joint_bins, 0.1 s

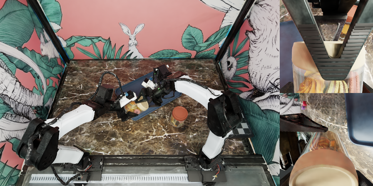R joints 32 102 79 -48 -49 25, 264 3 164, -21 75 -62, 15 -60 -78, 84. L joints -27 78 40 -5 37 29, 257 53 138, 22 -82 -54, -96 -27 1, 93. Camera -139 8 871, 55 1 -83, 0 -100 -2

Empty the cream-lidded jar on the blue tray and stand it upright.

128 128 128 128 128 128 119 128 128 128 128 128 128 255
